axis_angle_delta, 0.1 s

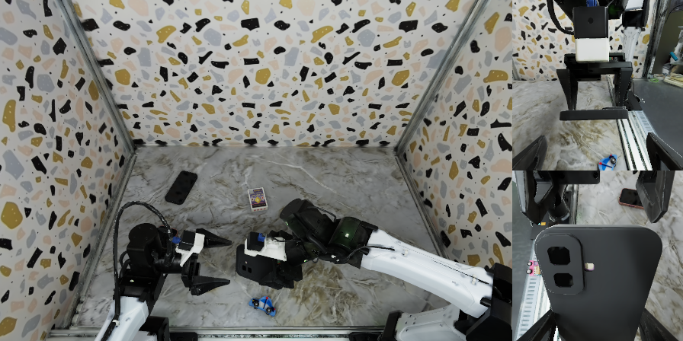R 136 32 216, -2 67 -74, 100 -1 -3, 74. L 135 125 247, 0 -100 -1, -100 0 2, 89. Camera -138 62 889, 65 -1 -76, 0 -100 1

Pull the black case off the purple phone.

right position: 2.5 -0.9 -0.1; rotation: 0.29 -0.25 0.92 0.2; gripper: 6.4
left position: 0.0 0.0 0.0; gripper: 9.0
